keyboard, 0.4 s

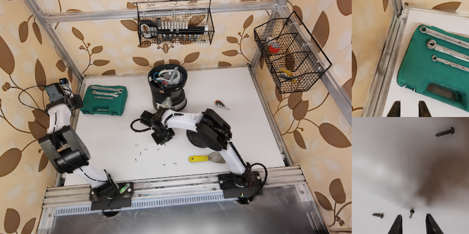R -80 927 410, -1 100 0, 84 1 54, 26. L -523 782 573, -19 71 67, 97 1 26, 19. Camera 956, -2 86 52, 100 2 0

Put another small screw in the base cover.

R> f5 L> x1
